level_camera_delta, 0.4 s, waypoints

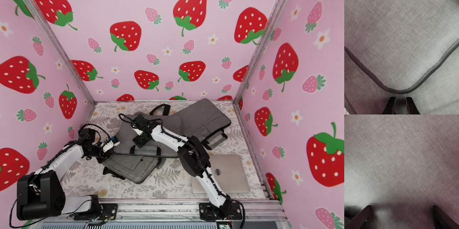R -196 798 459, -38 88 30, 65 2 76, 85. L -375 815 366, 30 92 26, 62 2 -78, 12. Camera 879, -2 78 63, 100 2 0

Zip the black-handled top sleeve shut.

R511514504499504495501 L502499503502503499496
